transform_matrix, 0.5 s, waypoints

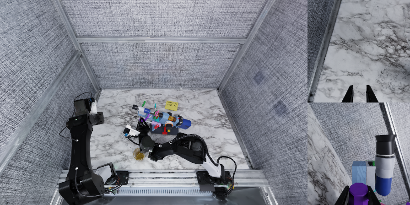R 294 136 176, 98 17 10, -3 -41 91, 24. L 278 386 229, 59 12 -80, 20 -98 0, 19. Camera -132 55 878, 63 0 -78, 0 -100 0
right matrix: -0.198 -0.025 0.980 0.294 0.897 -0.408 0.171 0.136 0.395 0.913 0.103 0.176; gripper: 0.024
left matrix: 0.785 0.198 0.587 0.278 0.158 -0.980 0.119 0.386 0.599 0.000 -0.800 0.229; gripper: 0.019

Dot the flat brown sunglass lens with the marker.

right matrix: -0.195 -0.035 0.980 0.295 0.899 -0.407 0.164 0.130 0.393 0.913 0.110 0.174; gripper: 0.008
left matrix: 0.785 0.197 0.588 0.278 0.158 -0.980 0.119 0.386 0.600 -0.001 -0.800 0.228
